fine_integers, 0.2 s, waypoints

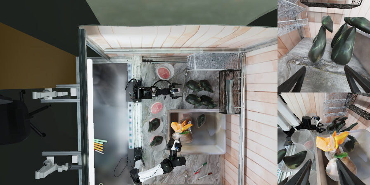R 292 -59 302, 18 85 -49, 98 -21 -1, 59. L 372 310 105, 98 4 -20, 5 -100 4, 95. Camera 44 358 2020, -1 -3 -100, 100 -2 -1
29245,-5851,30207,-17674,-14194,-10237,5920,37167,31035,10501,24301,1075,19856,9474

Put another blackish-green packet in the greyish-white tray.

25764,-5400,30379,-17598,-14211,-10252,5970,37175,31035,10525,24293,1073,19866,9480
